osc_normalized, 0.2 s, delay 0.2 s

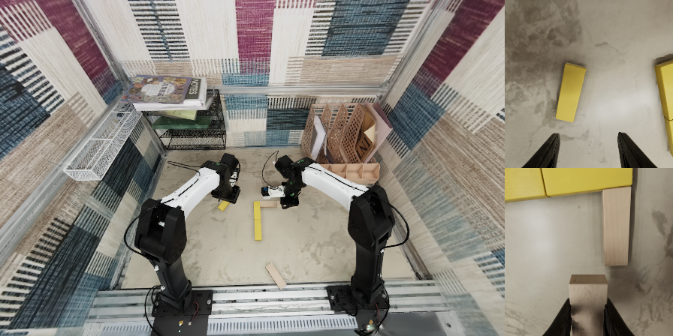R 334 -84 75, -4 15 -99, 99 -9 -6, 29. L 362 158 91, 15 -4 -99, -35 -94 -1, 57. Camera -43 58 797, 63 -1 -78, -3 -100 -1

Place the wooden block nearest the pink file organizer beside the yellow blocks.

[-0.106, 0.091, -0.028, -0.002, -0.004, 0.043, 0.60, 0.040, 0.031, -0.080, -0.003, 0.004, -0.069, -0.25]
